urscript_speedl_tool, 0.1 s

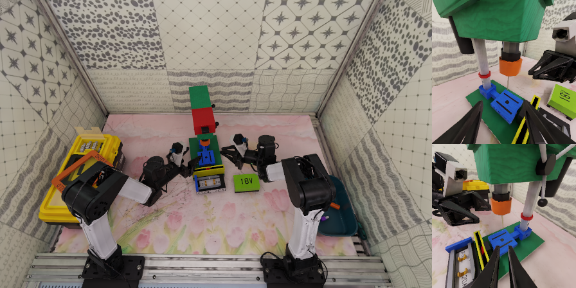R 30 751 530, -91 17 37, 38 -1 93, 15. L -100 750 514, 65 12 75, 76 -1 -66, 65. Camera 883, 0 80 60, 100 0 0

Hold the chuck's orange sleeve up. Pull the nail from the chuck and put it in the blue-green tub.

speedl(in_tool([-0.004, -0.007, 0.039, 0.02, 0.13, 0.01]), a=5) # right
rq_move(211) # right
speedl(in_tool([-0.025, -0.003, 0.000, 0.02, -0.04, 0.01]), a=5) # left
rq_move(80) # left
